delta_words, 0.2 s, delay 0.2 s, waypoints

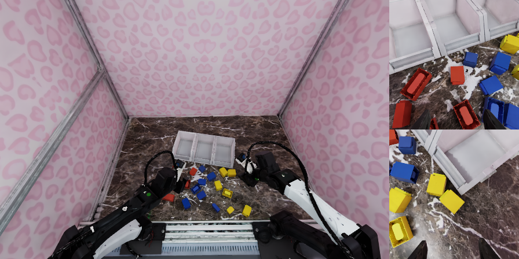R 238 775 352, -36 82 45, 72 -6 69, 56. L -73 778 341, 45 61 65, 84 -3 -54, 56. Camera 889, -1 77 64, 100 1 0

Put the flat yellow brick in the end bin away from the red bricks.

R left 55 down 30 near 75 tipnear 14 ccw 22 tipright 15 close 1 L right 16 down 40 away 18 tipnear 7 ccw 2 tipleft 7 close 1
